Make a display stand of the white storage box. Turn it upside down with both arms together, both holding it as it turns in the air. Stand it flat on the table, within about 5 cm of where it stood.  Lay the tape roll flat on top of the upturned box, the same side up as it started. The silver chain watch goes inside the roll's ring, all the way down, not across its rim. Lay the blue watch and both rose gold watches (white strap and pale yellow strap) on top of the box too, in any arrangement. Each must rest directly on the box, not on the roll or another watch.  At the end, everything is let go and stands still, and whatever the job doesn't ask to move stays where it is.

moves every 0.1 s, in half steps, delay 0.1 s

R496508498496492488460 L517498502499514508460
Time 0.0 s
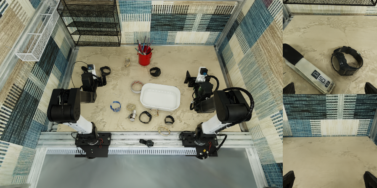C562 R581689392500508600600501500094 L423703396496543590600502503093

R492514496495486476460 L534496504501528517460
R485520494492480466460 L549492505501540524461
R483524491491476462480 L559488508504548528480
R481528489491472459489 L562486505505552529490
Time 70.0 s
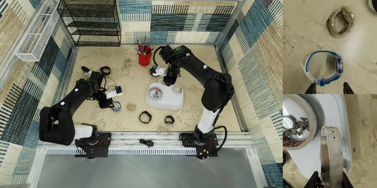C562 R539691371498600499534502594030 L456705346542591501532486406036

R508506507500480507490
R506506508500480507490
R503502508500484507490
R500496507500492507490
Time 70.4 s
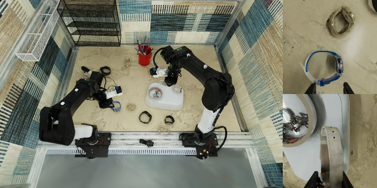C562 R541693371498600498525502597030 L456705346542591501532486406036

R500494503499496506490
R498494501
R500494500499502506490
R500494500499502506490
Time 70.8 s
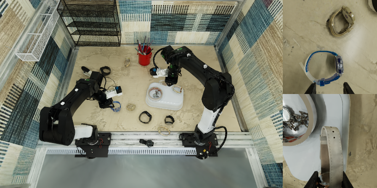C562 R540693372498600498522502597030 L456705346542591501532486406036

R500492500499504506490
R498494501
R498494501
R498494501
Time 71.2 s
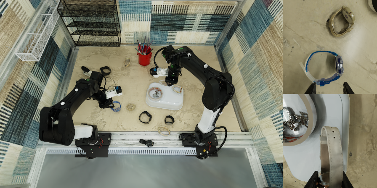C562 R541693372496600497523503597030 L456705346542591501532486406036

R498494501
R500494500
R501494502
R501494502
R501494502
R500494500
R500494500
R500494500
R500494500
R500494500
R500494500
R500496500
hold
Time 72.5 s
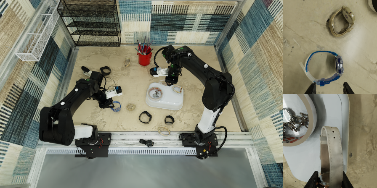C562 R540693372495600498524503597030 L456705346542591501532486406036

hold
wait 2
R499524498 L520506493499496498500
R499548498 L541512484499494498500
R499562498500502500490 L545518483500488500500
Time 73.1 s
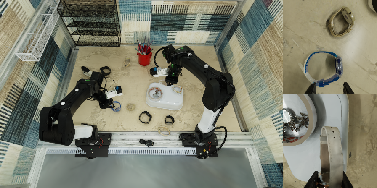C562 R541695371495600498524503597030 L460707343542591498531484406036

R500566500 L536518495503478500500
R496548505 L519526508504478499500
R495536506 L509536511504482499500
R495526506 L503536513507488500500
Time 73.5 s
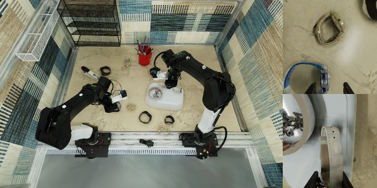C562 R541700371495600499525503597030 L462713341542591501538484409036

R498522501 L503532513507494500500
R500520500 L505520516507496500500
R502520496 L505512516
R502520496 L505504514
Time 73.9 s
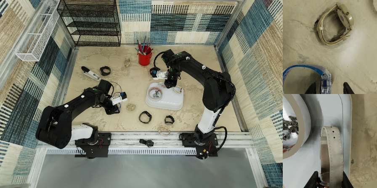C562 R540700372494600500525502597030 L463716341542591503539485409036

R501520494 L503502510
R501518494496500498518 L502502506
R500514497498502497518 L501504504
R500510500499502498515 L500504503
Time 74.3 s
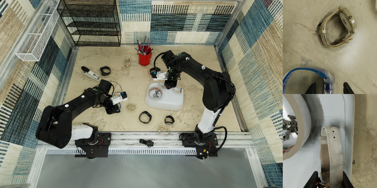C562 R540702372495600499525502597046 L463716342542590504539486409036

R502508499 L500502503
R502506499 L500500503500500500464
R502504499 L500500503500500500464
R502494499 L501500502500500500486
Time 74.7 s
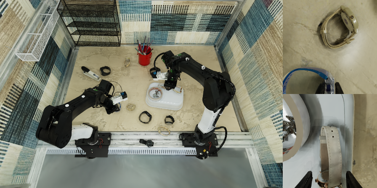C562 R540702372495600499526502597046 L463716342542591505540486409013

R503486500 L501498502500500500488
R503456500 L501498502500500500488
R501428502 L501498502500500500488
R520412500500504500500 L501492502
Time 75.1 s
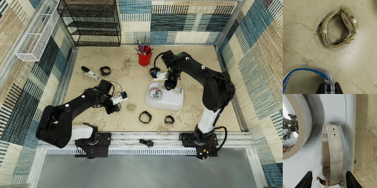C562 R540698372495600499526502597046 L463716342542591505540486409013

R543414490499510498500 L501486502
R559424478495514496500 L501482502
R576440474499522498500 L500466503
R585450475503526500500 L500452503
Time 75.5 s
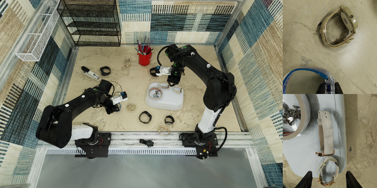C562 R547690372496600497533504594046 L463716342542591504540485409013

R593464474503530500500 L501440504
R569478475500522500500 L500450500
R566486477500522500500 L503438498
R569490478503524500500 L508424494498496501490
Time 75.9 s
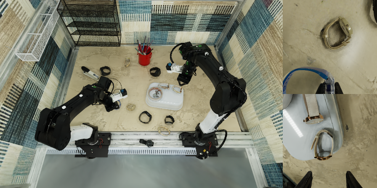C562 R559688370496600498546504588046 L463709343542591504540486409013

R580488476503528500500 L513404497500494500490
R565484486506522501500 L509420495500492500490
R560484489508520501500 L525438493497488500490
R565488486506522501500 L544452491494486502490
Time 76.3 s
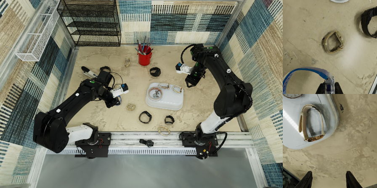C562 R571688367496600498559504581046 L467697344542590507541487410013

R578488483506526501500 L563446500496484501490
R561484488506520501500 L547456509498482501490
R556486487507518500500 L548462513500478500490
R557488486506518501500 L555464513500476500490
